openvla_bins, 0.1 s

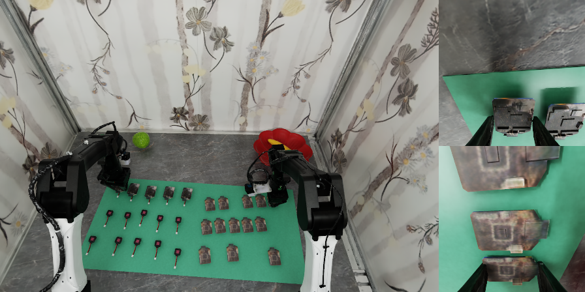R 207 206 979, -3 68 73, -3 -73 68, 51. L -389 161 982, -4 70 71, 99 11 -6, 44. Camera 874, 4 -67 -74

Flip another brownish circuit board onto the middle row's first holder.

128 125 125 128 128 128 114 129 125 125 128 128 128 118
